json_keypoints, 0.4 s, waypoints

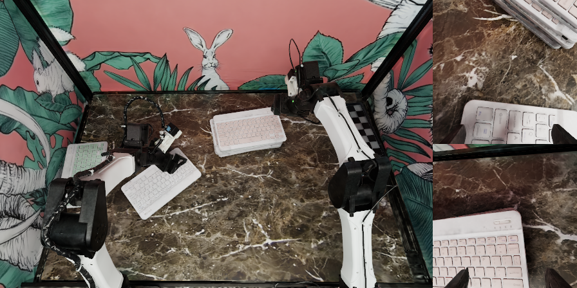R 577 -184 122, 43 24 -87, 5 -97 -24, 67. L 439 187 47, 40 -54 -74, -67 -72 17, 78. Camera 38 31 865, 48 2 -88, 0 -100 -2
{"right": {"points": [525.7, -212.8, 226.1, 574.9, -141.7, 132.2, 579.6, -225.6, 111.1]}, "left": {"points": [390.7, 252.1, 136.1, 405.7, 151.8, 55.4, 471.4, 222.5, 39.2]}}

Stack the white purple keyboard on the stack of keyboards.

{"right": {"points": [499.5, -158.9, 233.7, 543.2, -83.5, 140.5, 555.5, -166.4, 119.4]}, "left": {"points": [355.0, 262.5, 139.7, 393.9, 173.4, 57.3, 433.3, 248.1, 40.2]}}
